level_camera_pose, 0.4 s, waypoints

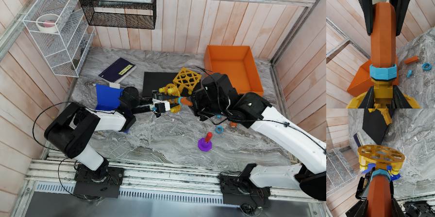R 108 620 407, -47 69 55, 27 71 -65, 29. L 59 677 449, 99 -2 17, 14 66 -73, 22. Camera 894, 1 85 52, 100 -1 0
R527655352453569555527571435029 L515669362599498517514566427022

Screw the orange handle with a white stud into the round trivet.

R528655352450569552507563423024 L515669362598498517514566427000
